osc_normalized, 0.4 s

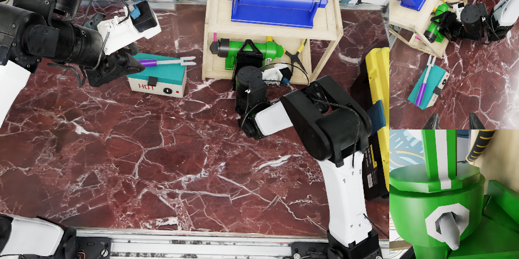R 519 -114 68, 99 -5 -13, -13 2 -99, 55. L 304 129 323, 34 -56 -75, -93 -34 -16, 32. Camera -49 19 822, 41 0 -91, 2 -100 1

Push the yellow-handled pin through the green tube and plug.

[-0.275, 0.002, 0.017, -0.003, 0.003, 0.004, -0.18, 0.000, 0.000, 0.000, 0.000, 0.000, 0.000, 0.31]
